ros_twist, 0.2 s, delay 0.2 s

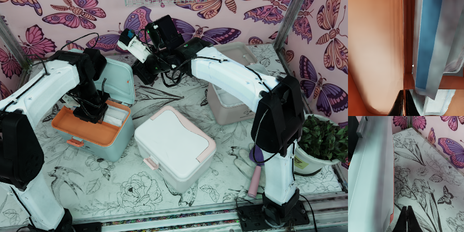R 416 72 235, 41 68 -61, 85 -52 -1, 0. L 317 198 126, -1 0 -100, 89 -46 -1, 2. Camera -128 5 782, 55 -6 -83, -10 -99 0

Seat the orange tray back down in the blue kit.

right_twist: {linear: {x: -0.002, y: 0.000, z: 0.000}, angular: {x: 0.01, y: -0.01, z: 0.00}}
right_gripper: {position: 0.000}
left_twist: {linear: {x: 0.000, y: 0.000, z: 0.000}, angular: {x: 0.00, y: 0.00, z: 0.00}}
left_gripper: {position: 0.000}
